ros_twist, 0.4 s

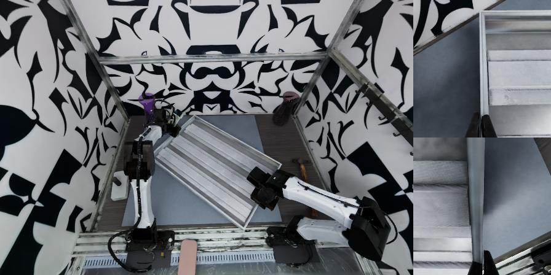R 129 -181 62, 0 0 -100, -63 -77 0, 2. L 579 213 64, 55 -45 -70, -64 -77 0, 2. Camera -101 72 880, 60 -2 -80, -3 -100 0

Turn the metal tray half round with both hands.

right_twist: {linear: {x: 0.063, y: -0.038, z: -0.001}, angular: {x: 0.01, y: -0.01, z: 0.37}}
right_gripper: {position: 0.000}
left_twist: {linear: {x: -0.107, y: 0.112, z: 0.000}, angular: {x: 0.00, y: 0.00, z: 0.38}}
left_gripper: {position: 0.000}
